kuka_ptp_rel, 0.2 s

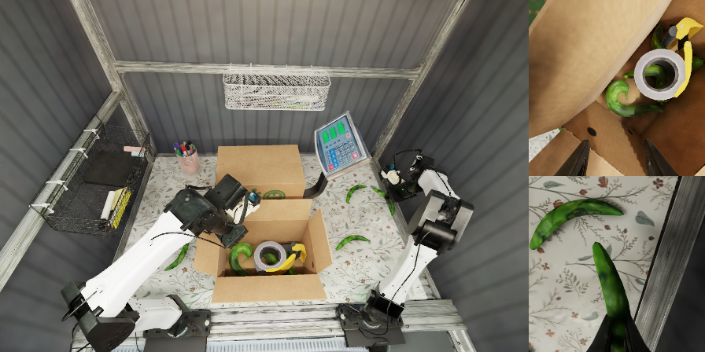R joints -31 120 96 -52 -13 -44, 417 -500 89, 32 8 -94, 27 -96 1, 13. L joints -43 74 84 -79 0 8, 195 123 264, 26 -24 -93, -78 -63 -5, 51. Camera -120 69 897, 63 -5 -77, -4 -100 3

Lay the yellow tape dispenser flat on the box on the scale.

R: GRIP(0.0)
L: PTP_REL {A1 -4.18, A2 0.45, A3 -4.80, A4 5.83, A5 -0.98, A6 0.33}
L: GRIP(51.7)
